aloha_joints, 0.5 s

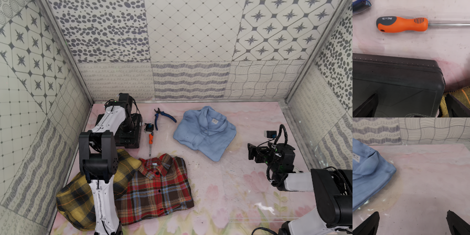R joints -1 90 23 42 -7 1, 386 -298 84, 90 9 -43, 6 -100 -6, 94. L joints -1 124 103 -58 -1 88, 462 298 74, 18 0 -98, -98 0 -18, 93. Camera -112 77 893, 64 0 -77, -1 -100 -1
[-0.024, 2.166, 1.797, -1.011, -0.023, 1.544, 0.99, -0.025, 1.567, 0.398, 0.735, -0.122, 0.009, 1.00]

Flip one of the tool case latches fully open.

[-0.023, 2.162, 1.790, -0.971, -0.015, 1.553, 1.00, -0.025, 1.567, 0.398, 0.735, -0.122, 0.009, 1.00]
